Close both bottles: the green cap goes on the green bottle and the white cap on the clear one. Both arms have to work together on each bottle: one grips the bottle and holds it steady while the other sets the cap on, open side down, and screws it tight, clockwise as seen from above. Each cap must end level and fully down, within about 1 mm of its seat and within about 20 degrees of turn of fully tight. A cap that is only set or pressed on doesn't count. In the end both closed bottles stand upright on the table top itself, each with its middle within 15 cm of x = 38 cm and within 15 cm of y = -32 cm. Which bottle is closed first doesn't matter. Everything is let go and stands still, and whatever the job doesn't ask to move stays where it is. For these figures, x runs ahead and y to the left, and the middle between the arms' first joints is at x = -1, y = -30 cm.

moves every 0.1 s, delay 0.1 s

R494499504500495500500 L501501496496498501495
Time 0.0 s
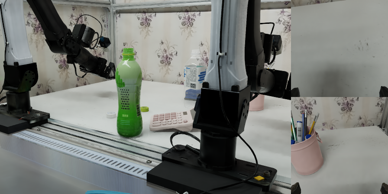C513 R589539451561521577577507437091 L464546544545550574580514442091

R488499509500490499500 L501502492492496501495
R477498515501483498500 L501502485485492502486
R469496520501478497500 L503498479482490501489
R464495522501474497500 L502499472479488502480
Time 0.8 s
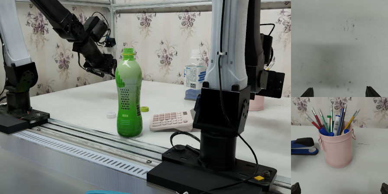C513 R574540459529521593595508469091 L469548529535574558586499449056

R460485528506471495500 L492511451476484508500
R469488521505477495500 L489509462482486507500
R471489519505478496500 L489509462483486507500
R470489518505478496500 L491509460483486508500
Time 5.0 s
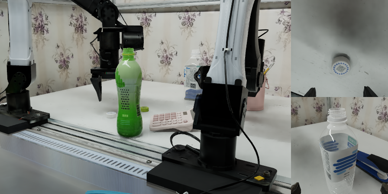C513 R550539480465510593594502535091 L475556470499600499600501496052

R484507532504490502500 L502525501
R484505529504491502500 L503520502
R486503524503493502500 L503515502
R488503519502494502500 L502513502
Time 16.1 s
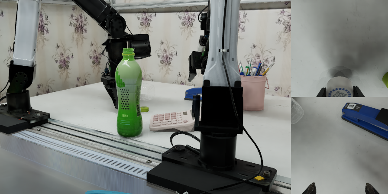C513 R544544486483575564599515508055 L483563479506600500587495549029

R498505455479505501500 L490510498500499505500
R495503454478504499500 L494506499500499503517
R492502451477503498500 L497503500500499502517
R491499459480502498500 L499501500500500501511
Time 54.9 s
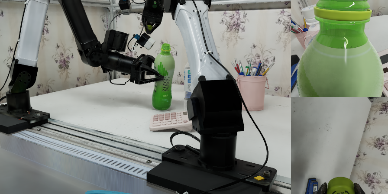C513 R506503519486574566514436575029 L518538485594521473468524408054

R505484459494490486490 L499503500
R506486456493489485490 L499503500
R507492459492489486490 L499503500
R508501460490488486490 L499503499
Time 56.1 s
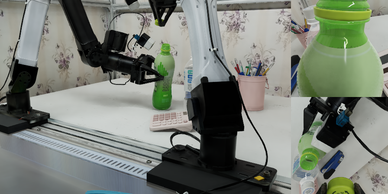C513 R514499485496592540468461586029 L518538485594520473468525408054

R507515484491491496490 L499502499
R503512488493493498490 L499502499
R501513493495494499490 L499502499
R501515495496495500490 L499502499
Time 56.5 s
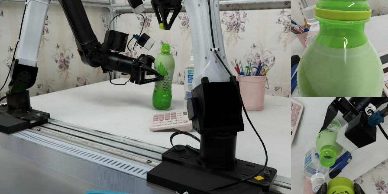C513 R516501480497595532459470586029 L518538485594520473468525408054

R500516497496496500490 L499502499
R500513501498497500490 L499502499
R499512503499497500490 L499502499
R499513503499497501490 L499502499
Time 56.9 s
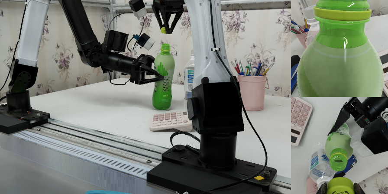C513 R517505477498596527455475586029 L518538485594520473468525408054

R499510504 L499502500
R498507505 L499502500
R497505506 L499502499
R497505506 L499502500
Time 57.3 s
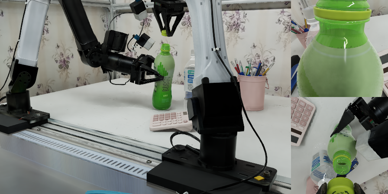C513 R518506477497596526454476585029 L518538485594520473468525408054

R497505505 L499502500
R497506505
R498505504
R499504503
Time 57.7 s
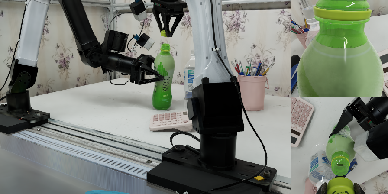C513 R517507477497596527454475585029 L518538485594520473468525408054

R499502502
R500502501
hold
hold
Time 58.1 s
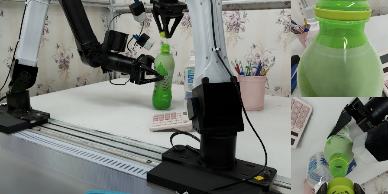C513 R517507478496596527454474585029 L518538485594520473468525408054

hold
R501504500499500499505
R502507500
R501511501
R501512503
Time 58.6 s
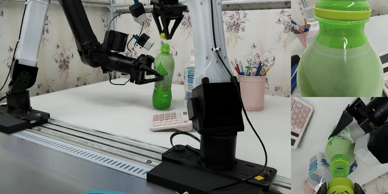C513 R517509478496597526454476585029 L518538485594520473468525408054

R501508504
R500505505
R500503505503500500500
R500502504503500500500
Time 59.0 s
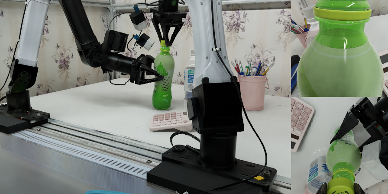C513 R517514478496597525454477585029 L518538485594520473468525408054

R500506503
R500509503
R500510503
R500508503
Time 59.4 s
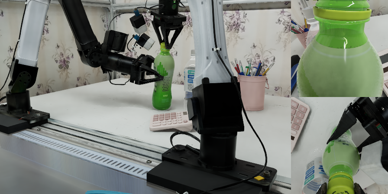C513 R517516480496596526454475585029 L518538485594520473468525408054

R499509502
R499511502
R499511502
R500511502497516504500
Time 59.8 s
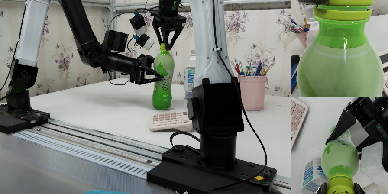C513 R517516480496596528454473585029 L518538485594520473468525408054

R500511502496531509500
R500511502495545513500
R499511502495552515500
R499511502495555516500
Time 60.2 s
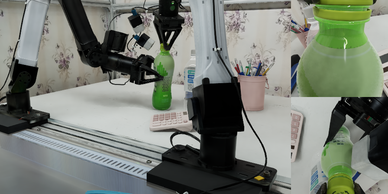C513 R517516480496596529479471593029 L518538485594521473468524408054

R500511503495557517500
R500511503494558517500
R500511503494559518500
R500511503495559518500
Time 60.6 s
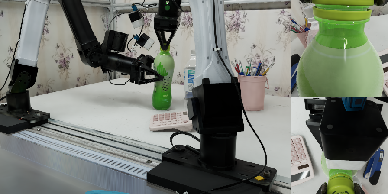C513 R517516480496596529531474591029 L518538485594521473469524408054

R500510503495560518500
R500511504495561518500
R500510504495561518500
R500510504495561518500
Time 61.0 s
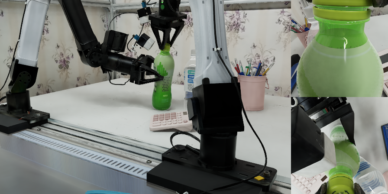C513 R517516480496596528576485563029 L518538485594521473469524408054

R501510504495562518500
R500500500500500500500
R500500500500500500500
R500500500500496499500 L501500502
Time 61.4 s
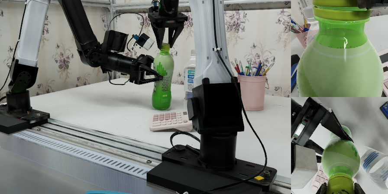C513 R517516480495596528593494536029 L517538485594520472468524408054

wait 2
R500503500500495498500
R500505501500490496500
R500505501500501500500
R500505501499514504500
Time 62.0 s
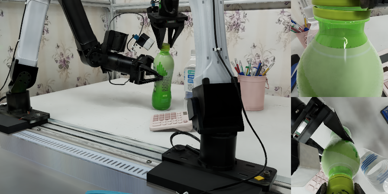C513 R517516480495596528591492540029 L517538485594520472468524408054

R500505501498526508500
R500505501497534511500
R500505501497539512500
R500500500500500500500
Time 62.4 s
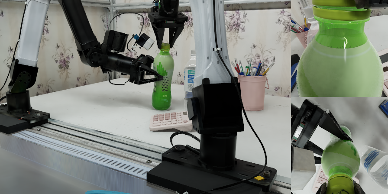C513 R517516480495596529597497525030 L517538485594520472468524408054

R500500500500500500500
R500500500500497499500
hold
hold
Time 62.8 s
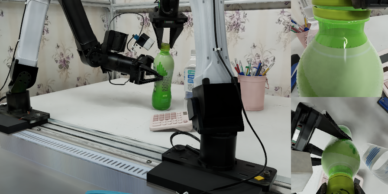C513 R517516480495596528598499521029 L517538485594521473468524408054

R500500500500500500514
R500499500500500500511
R501488496500500500507
R502477493
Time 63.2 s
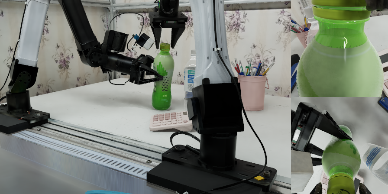C513 R517516479495596528598499521040 L517538485594520473468524408054

R504471485506500500500
R505472478511500501500
R507481466514500502500 L500500503498500499490
R507481465517500502500 L500499506496500499490
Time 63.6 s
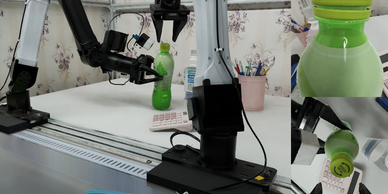C513 R518511473494595531598499521040 L518538485594520473468524408054

R505483478517500502500 L500500506495500499490
R504486485517500502500 L499500509490500498490
R503490488516500502500 L498499513486501498490
R502495494512500501500 L498499516483501497490
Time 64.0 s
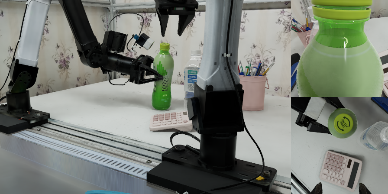C513 R520507460492590543598498521040 L517538487594519472469520407054

R500492503510500501500 L498499517482501497490
R499492511508500501500 L499499514484501497490
R499497511505500500500 L499499511487502497490
R499498509503500500500 L500499507490502498490
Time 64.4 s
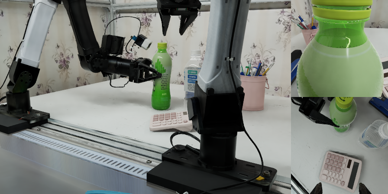C513 R520506457491587549598498521040 L516538492595512471470504405054

R500497509503500500500 L500499504493502498490
R500498507 L500498502496502498490
R500498506 L501498500498503498490
R500499504 L501498499499503498532
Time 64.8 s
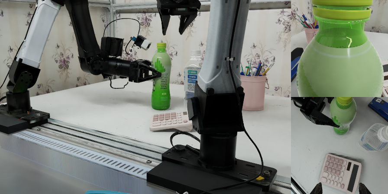C513 R520505459491586551598498521040 L516538494595510472471500404054

R500500502 L501498499499503498532
L501496499500503498520
L502487500502503495500
L502483501504502493500
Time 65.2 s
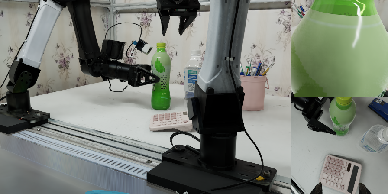C513 R520506459491586551598498521040 L516542493594513470470494405084

L503484502504501494500
L502485503504500494500
L500489502503500496500
L494490504502500497500
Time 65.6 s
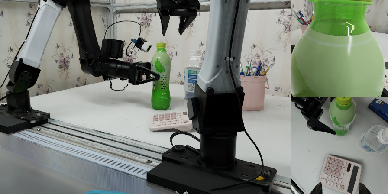C513 R520506459491586551598498521040 L516540493594510468469497405084

L489491505
L480488506
L474487505
L478491501
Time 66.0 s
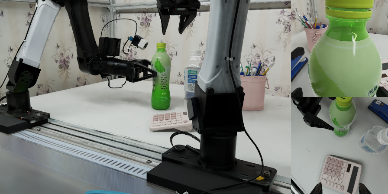C513 R520505459491586551598498521040 L513537496595508469469499405084

L481495500
L483499498
L483500499
L484499499
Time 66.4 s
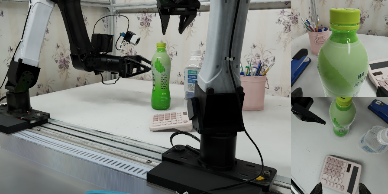C513 R520505459491586551598498521040 L507534498595507469469499405084

L488501498
L489502497
L489502498
L488502498
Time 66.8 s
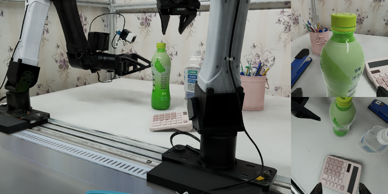C513 R520505459491586551598498521040 L504532499595507469469500405084

L488501498
L491503497
L494504496
L496505496
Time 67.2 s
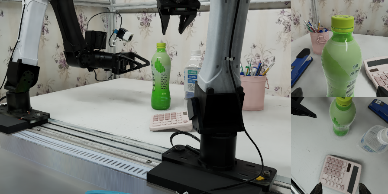C513 R520505459491586551598498521040 L502532499595506469469500405084

L496505496
L497505496
L497503497
L499502499
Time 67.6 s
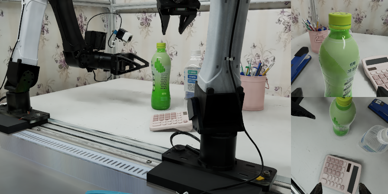C513 R520505459491586551598498521040 L501532499595508468468499405084

hold
hold
hold
hold
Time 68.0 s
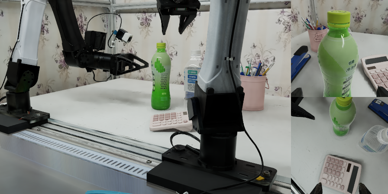C513 R520505459491586551598498521040 L501533498594508468468499405084

hold
hold
hold
hold
